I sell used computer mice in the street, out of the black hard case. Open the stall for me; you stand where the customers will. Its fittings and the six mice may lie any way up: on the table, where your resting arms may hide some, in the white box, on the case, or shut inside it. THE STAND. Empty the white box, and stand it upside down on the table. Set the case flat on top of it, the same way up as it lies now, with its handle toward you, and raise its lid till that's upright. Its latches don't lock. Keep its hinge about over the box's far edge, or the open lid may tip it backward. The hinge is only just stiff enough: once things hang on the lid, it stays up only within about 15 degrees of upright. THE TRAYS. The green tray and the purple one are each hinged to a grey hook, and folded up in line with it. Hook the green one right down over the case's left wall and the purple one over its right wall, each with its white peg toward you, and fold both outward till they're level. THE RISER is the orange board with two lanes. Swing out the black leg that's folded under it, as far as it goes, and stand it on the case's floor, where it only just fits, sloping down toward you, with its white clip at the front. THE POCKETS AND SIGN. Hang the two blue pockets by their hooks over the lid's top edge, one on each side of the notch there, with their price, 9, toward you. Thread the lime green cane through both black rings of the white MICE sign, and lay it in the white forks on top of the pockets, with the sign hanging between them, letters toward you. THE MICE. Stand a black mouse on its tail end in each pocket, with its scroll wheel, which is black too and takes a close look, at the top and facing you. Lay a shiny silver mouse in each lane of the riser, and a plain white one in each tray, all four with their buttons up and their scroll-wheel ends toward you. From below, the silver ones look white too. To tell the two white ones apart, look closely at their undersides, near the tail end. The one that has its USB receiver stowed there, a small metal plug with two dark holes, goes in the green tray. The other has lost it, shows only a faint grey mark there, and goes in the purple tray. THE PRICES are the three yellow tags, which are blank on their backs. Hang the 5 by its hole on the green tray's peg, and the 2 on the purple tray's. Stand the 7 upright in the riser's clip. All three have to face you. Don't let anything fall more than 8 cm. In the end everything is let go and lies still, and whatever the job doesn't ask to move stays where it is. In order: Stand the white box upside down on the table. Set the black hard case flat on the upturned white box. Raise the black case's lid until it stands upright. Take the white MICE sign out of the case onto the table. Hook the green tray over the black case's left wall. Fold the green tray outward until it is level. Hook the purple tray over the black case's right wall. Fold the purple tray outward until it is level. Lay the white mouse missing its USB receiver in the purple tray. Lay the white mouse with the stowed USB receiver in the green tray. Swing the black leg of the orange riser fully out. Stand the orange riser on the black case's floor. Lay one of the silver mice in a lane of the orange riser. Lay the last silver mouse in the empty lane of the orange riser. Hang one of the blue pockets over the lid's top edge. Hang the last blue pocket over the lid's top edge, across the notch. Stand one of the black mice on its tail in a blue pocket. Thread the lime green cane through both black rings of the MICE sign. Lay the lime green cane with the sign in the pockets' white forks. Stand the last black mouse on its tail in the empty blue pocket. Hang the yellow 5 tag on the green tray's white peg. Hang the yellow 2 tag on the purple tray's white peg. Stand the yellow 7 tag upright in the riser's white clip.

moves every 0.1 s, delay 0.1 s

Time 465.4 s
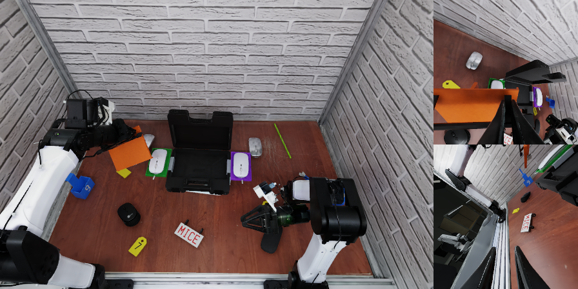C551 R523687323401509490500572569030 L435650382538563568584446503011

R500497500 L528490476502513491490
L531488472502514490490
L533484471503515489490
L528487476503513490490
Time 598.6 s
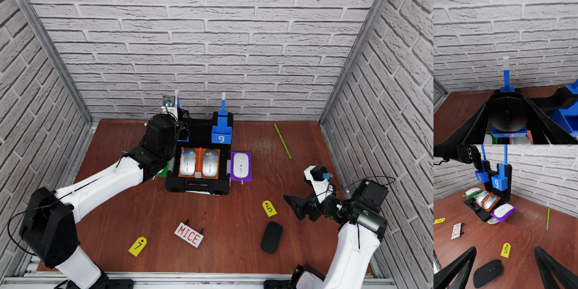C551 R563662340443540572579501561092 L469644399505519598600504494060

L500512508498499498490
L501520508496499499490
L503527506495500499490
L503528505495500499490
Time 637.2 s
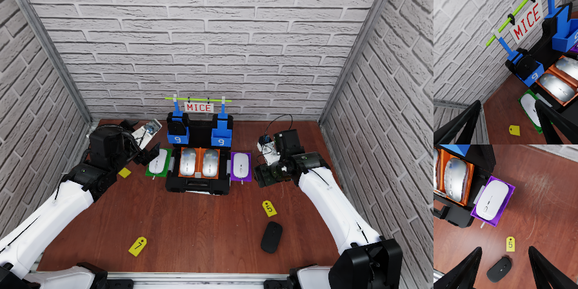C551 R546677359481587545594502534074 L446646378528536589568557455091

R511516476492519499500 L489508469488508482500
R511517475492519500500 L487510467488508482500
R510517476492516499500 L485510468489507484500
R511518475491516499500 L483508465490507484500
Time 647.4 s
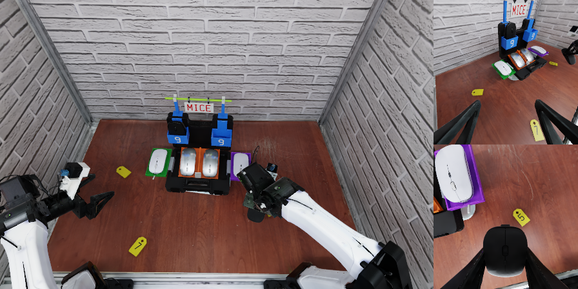C551 R539687342509588547595507469056 L419661340557540572578501437091

R479461544529499493500
R478460543529499493500
R477458544530498492500
R476456544530497492500
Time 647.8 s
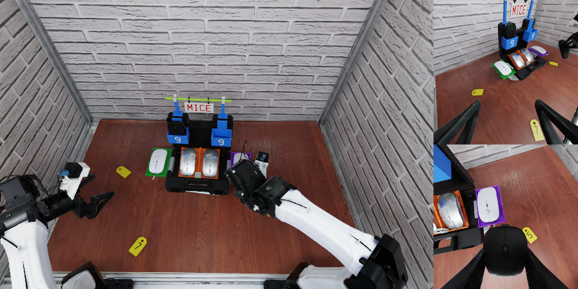C551 R533677352511573567596509474056 L419661340557540572578501437091

R475455543531497493500
R474452543531497493500
R473451542531497494500
R473449542531497494500
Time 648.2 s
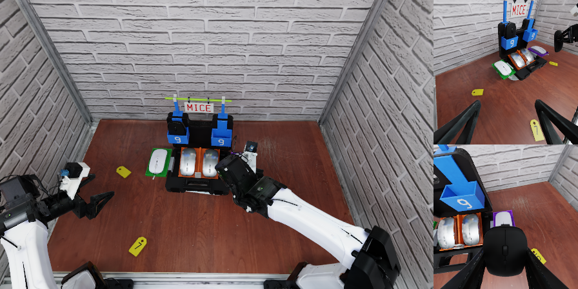C551 R526667362512554583598507482056 L419661340557540572578501437091

R472448540532497494500
R472447539532497495500
R472448537532497495500
R473449535531497495500
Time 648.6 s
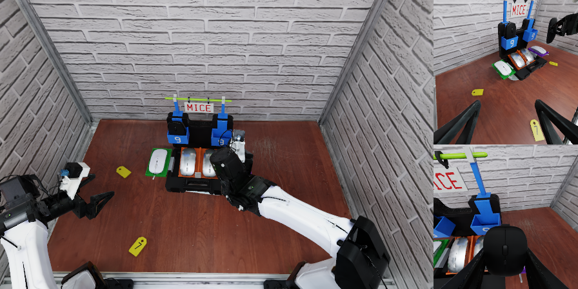C551 R518656373510530595599504489056 L419661340557540572578501437091

R474450534531497495500
R480456532527497496500
R486461530523498499500
R492466522518498501500
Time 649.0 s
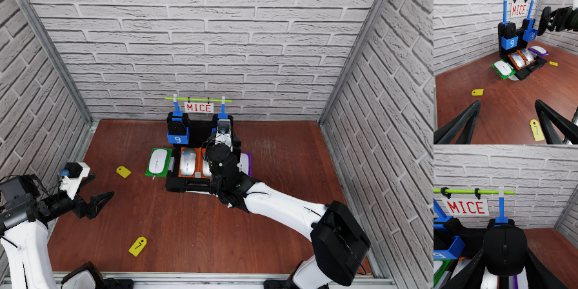C551 R510648383507508599600497494056 L419661340557540572578501437091

R495471520514498503500
R495479517511498504500
R496486518508498503500
R496491513506498503500
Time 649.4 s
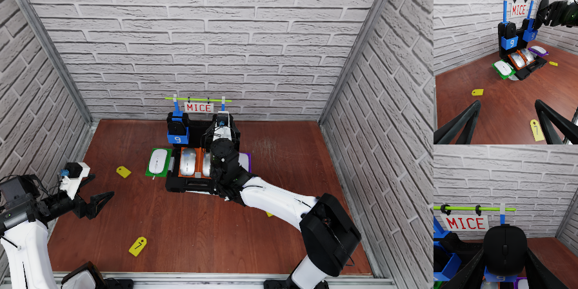C551 R510643388507499600600498493056 L419661340557540572578501437091

R495492511505498503500
R495491511505498503500
R495492513505498503500
R497494514505498503500
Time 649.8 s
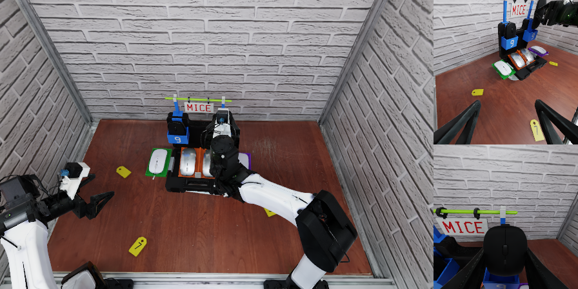C551 R510642391507498600600498493056 L419661340557540572578501437091

R497496513505498502500
R496495510505498503500
R495493507505498503500
R495491505505498503500
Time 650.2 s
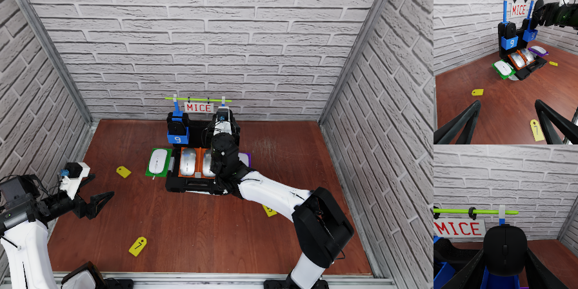C551 R510644394507499600600497493056 L419661340557540572578501437091

R495490505505498503500
R496491505505499503500
R496492504505499503500
R497494504504499503500
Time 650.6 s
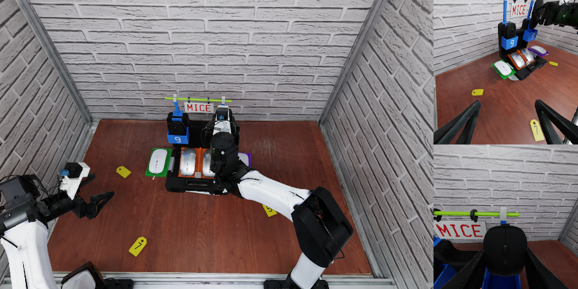C551 R510643394506498600600498494056 L419661340557540572578501437091

R498494502504499502500
R499495501503499501500
R500496500
R500497500
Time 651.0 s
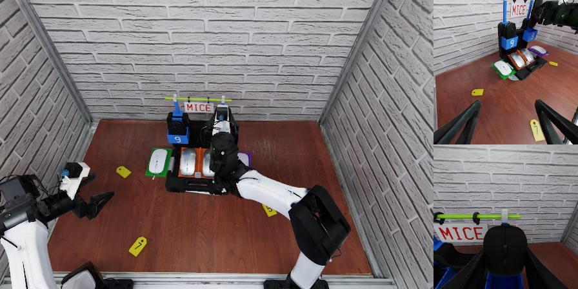C551 R509642395506495600600500494056 L419661340557540572578501437091

hold
hold
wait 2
R500502494502501500500
R499502489505502500500
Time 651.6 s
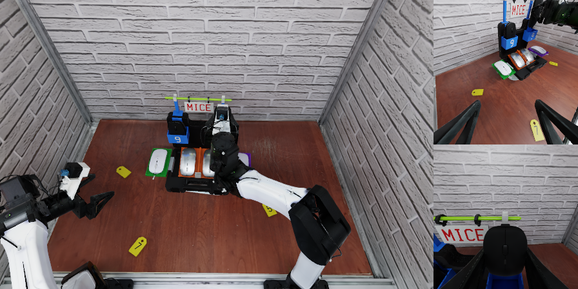C551 R509641395505494600600500495056 L419661340557540572578501437091

R499504489505502500500
R500507492502502499500
R498508494
R498510495
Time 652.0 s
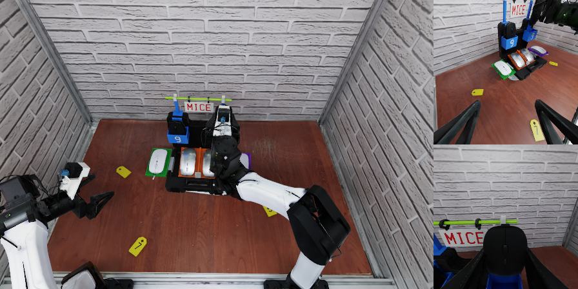C551 R509639394506488599600502494056 L419661340557540572578501437091

R498517500496501498500
R498524504495500498500
R498530505494500498500
R499532505493500498500
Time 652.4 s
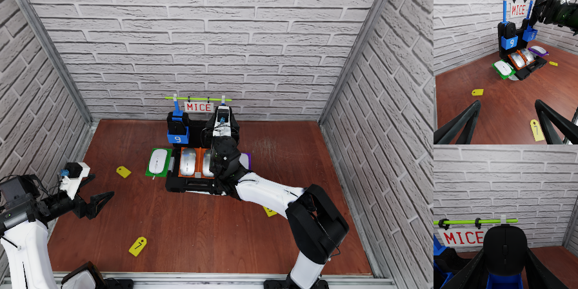C551 R509641394506488599600502494056 L419661340557540572578501437091

R500531503494500499500
R500529502494500500500
R501524501495500500500
R501522501496500500500
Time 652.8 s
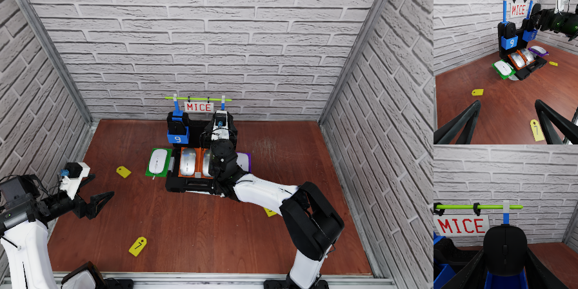C551 R508647395506492600600500494056 L419661340557540572578501437091

R502520500497501500500
R502520500497501500500
R502520501497501500500
R502519500497500501500
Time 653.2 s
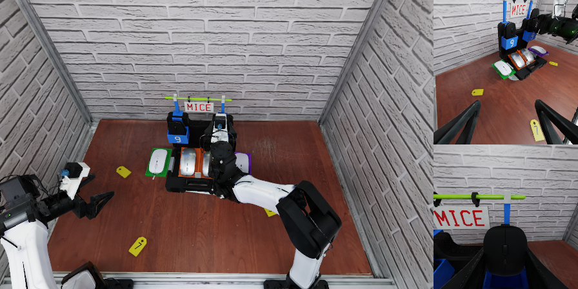C551 R508651395506494600600499494056 L419661340557540572578501437091

R502518500
R503517500
R503514500
R502511500
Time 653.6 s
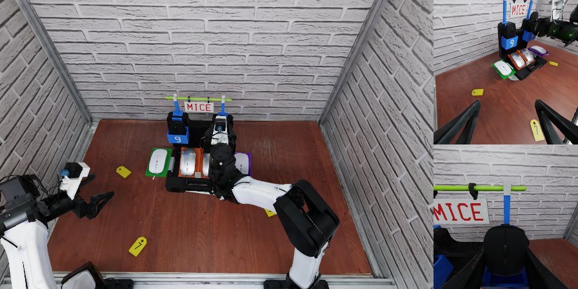C551 R508653395506494600600500494056 L419661340557540572578501437091

R502509500
R502509500
R502509500
R501509500
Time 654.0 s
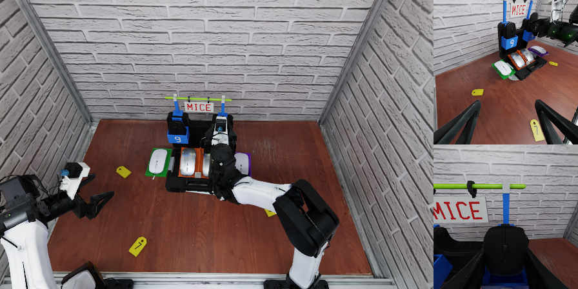C551 R508654395506495600600501494056 L419661340557540572578501437091

R500506500
R500504500
hold
hold
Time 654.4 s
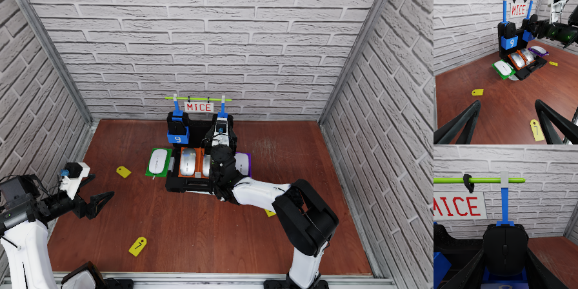C551 R509656395506496600600501494056 L419661340557540572578501437091

hold
R500501503
R500501506498500499500
R500501508496500499500
R500500510494501499500
R500500512493501499500
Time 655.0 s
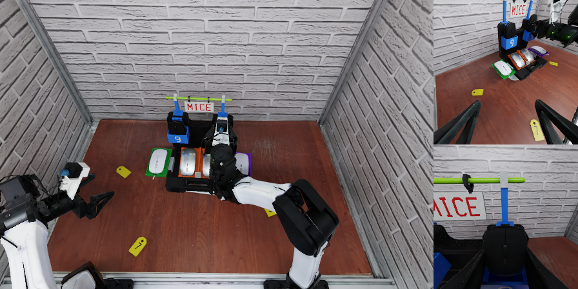C551 R509656396506496600600501494056 L419661340557540572578501437091

R500500513492500499500
R500501510494500499500
R500501506495500499500
R500501503497500499500
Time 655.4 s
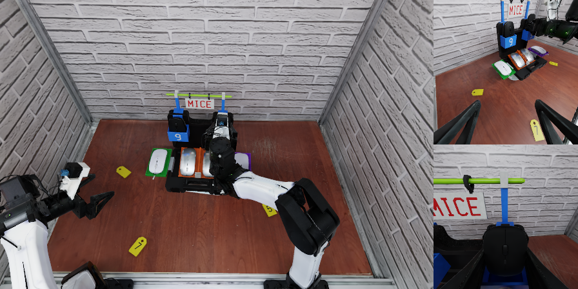C551 R509655399506501600600501494056 L419661340557540572578501437091

R500501503497500499500
R500501502497500498500
R499501502497500498500
R499502502
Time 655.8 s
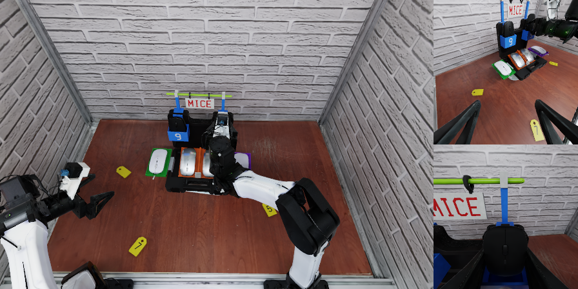C551 R509655399506502600600502494056 L419661340557540572578501437091

R500502501
hold
hold
hold
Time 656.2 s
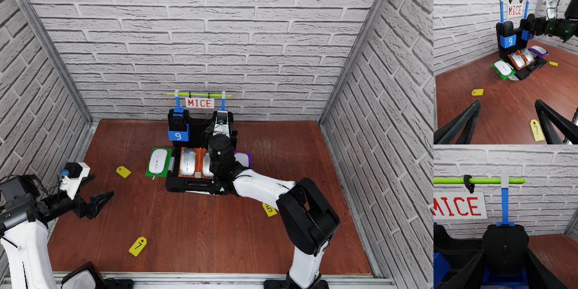C551 R509655400506504600600501494056 L419661340557540572578501437091

R500502500500500499516
R500501500500500499516
R500500500500501500511
R500497500
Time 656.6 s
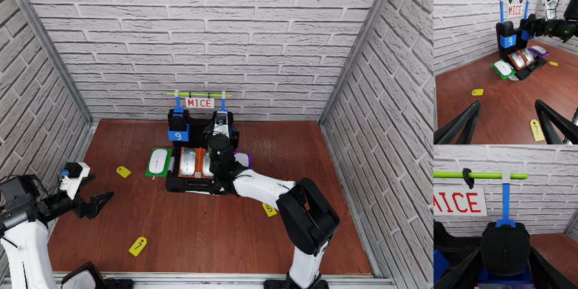C551 R509657400506506600600499494070 L419661340557540572578501437091

R500495500
R499495500503500502500
R498495492503500502500
R497495483
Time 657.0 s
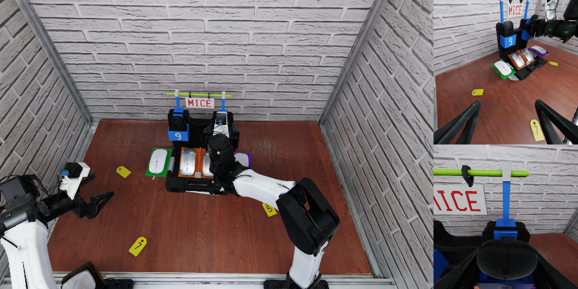C551 R509657400506506600600499494070 L419661340557540572578501437091

R502500470499500501500
R505501458497499500500
R507495458497499501500
R515503462492498500500
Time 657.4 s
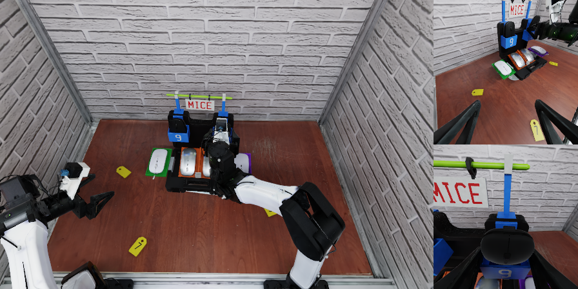C551 R509659392504507600600498496071 L419661340557540572578501437091

R523512468487498500500
R524517473486498499500
R524523473484496499500
R525528473482495498500
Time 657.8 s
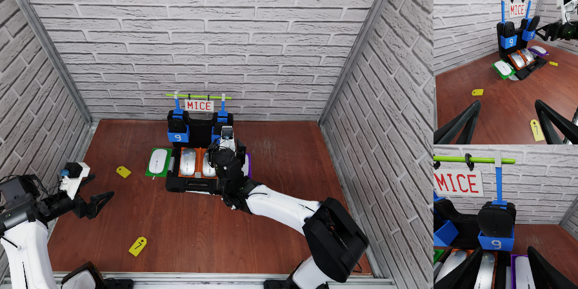C551 R513660383502517599600497499071 L419661340557540572578501437091

R523527476483496498500
R523527474482495498481
R523529472481494498481
R522527474483495498489
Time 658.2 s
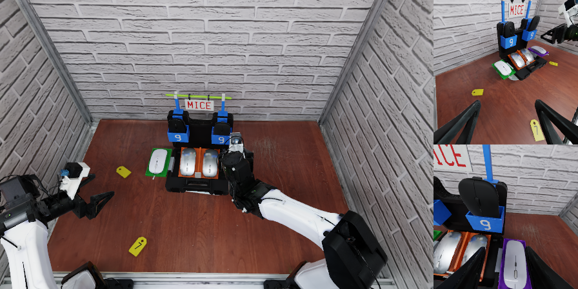C551 R520667377498532595600494504058 L419661340557540572578501437091

R523528472482494498500
R523530471480493498500
R520527475483494498500
R520528473482494498500
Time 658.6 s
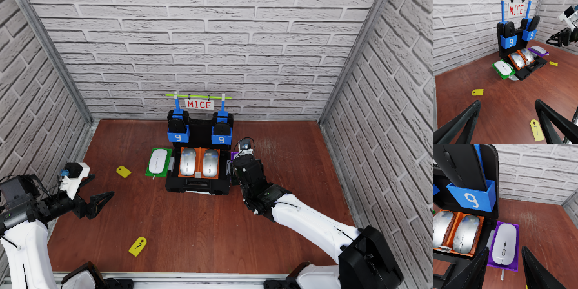C551 R528674371495547588599493509052 L419661340557540572578501437091

R521532471480493498500
R518527475483494498500
R520528473482493497500
R519530471480491497500
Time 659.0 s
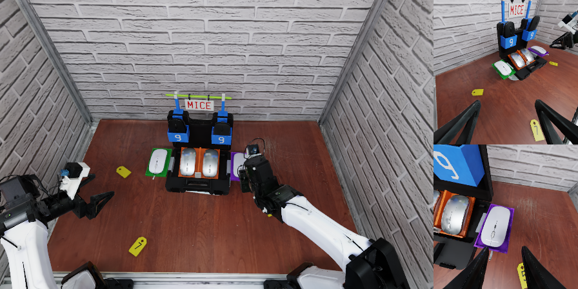C551 R535681366493561579599493514052 L419661340557540572578501437091

R516524475484493498500
R518526474482492497500
R518529472481491497500
R523533470477490497500
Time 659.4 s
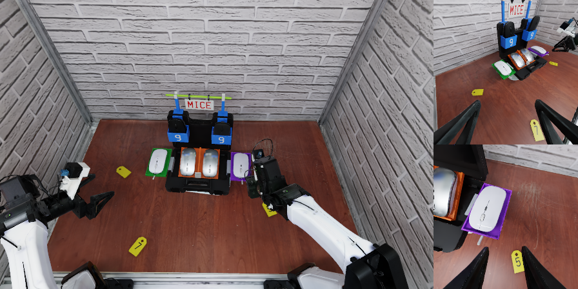C551 R541688361491573567598494520052 L419661340557540572578501437091

R525536469476490497500
R514529473481491497500
R510526475482490498500
R510523477483491498500
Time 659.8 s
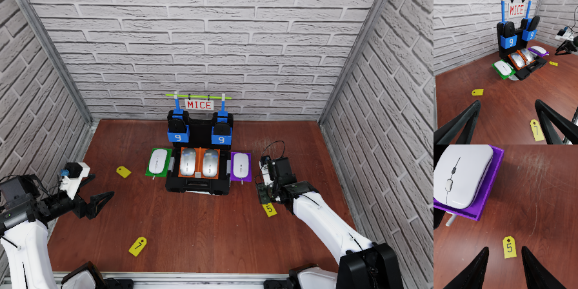C551 R549696355491585552597495525052 L419661340557540572578501437091

R512523479483492499500
R508515483487494499500
R505509486490494500500
R504506489492494500500
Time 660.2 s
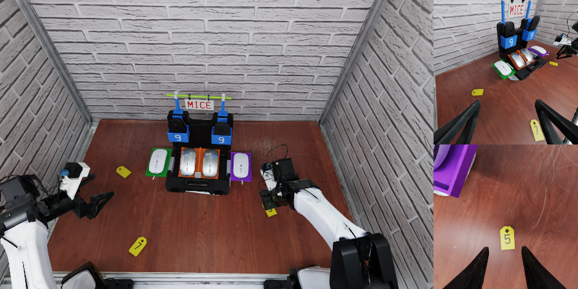C551 R553703351491592538595497531052 L419661340557540572578501437091

R506506490492495500500
R505506490492495500500
R503504490493496500500
R503503491493496500500
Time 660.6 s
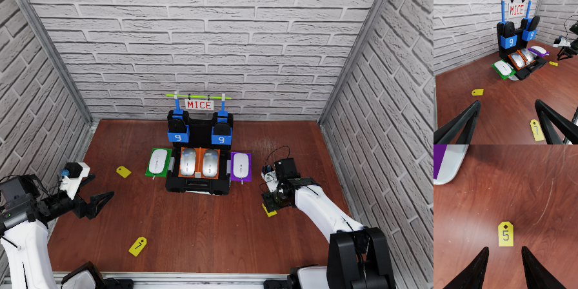C551 R555706349490594531594498534052 L419661340557540572578501437091

R503504491493497500500
R503504491494497500500
R502502492495497501500
R500499493497498501500
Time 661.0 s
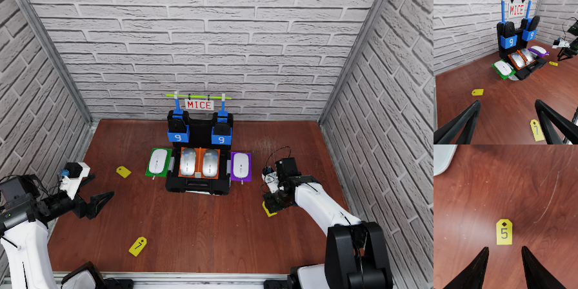C551 R557708348491596527593499536052 L419661340557540572578501437091

R499499494497498501500
R498498494497499501500
R498498494
R498498495
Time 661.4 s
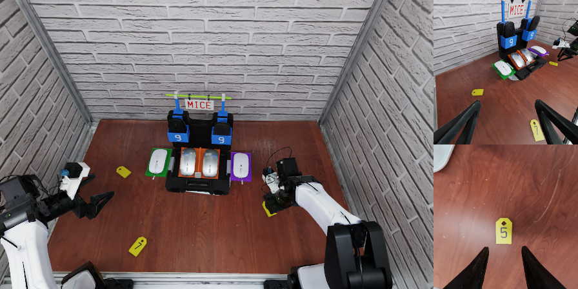C551 R557708348491596526593499537052 L419661340557540572578501437091

R498499495
R499499496
R499499498
hold
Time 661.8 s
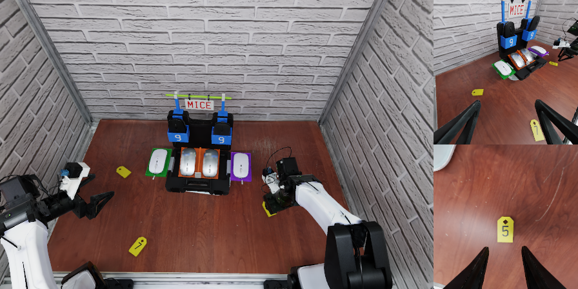C551 R557708347490597524593501537052 L419661340557540572578501437091

hold
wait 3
R499510504501501500500
R499519506
R499520505501502500500
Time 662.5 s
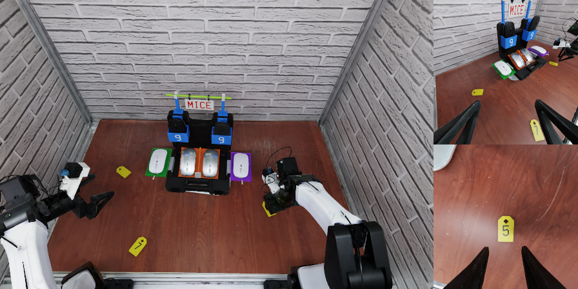C551 R556708347489596524593501537052 L419661340557540572578501437091

R500524503
R499522503
R499522504
R499518502
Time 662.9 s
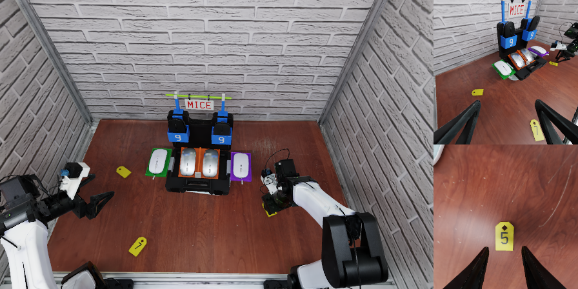C551 R556713349490596525593501537052 L419661340557540572578501437091

R499516501
R499515500
R499517499
R499518498
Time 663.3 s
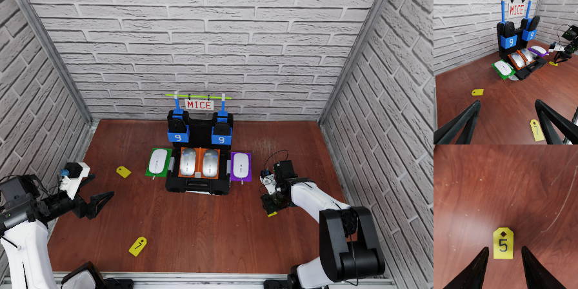C551 R556716351489596526593501536052 L419661340557540572578501437091

R499517498
R499515498
R499512497
R500509496
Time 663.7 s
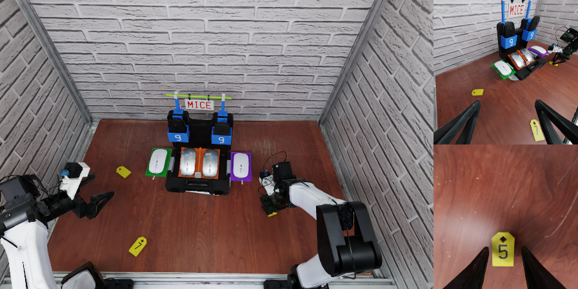C551 R556719351489596526593501536052 L419661340557540572578501437091

R500508495
R500509494
R500509494
R500507494
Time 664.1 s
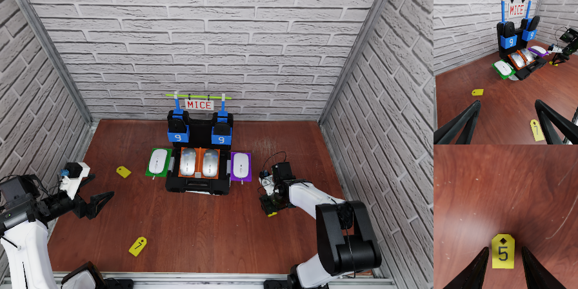C551 R556719351489596526593501536052 L419661340557540572578501437091

R501504497
hold
hold
hold
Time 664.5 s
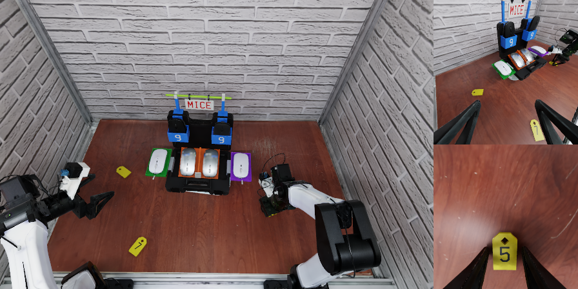C551 R555721350489596525594501535052 L419661340557540572578501437091

hold
R501501499500501500478
R500501499499501500478
R500501499499501500488
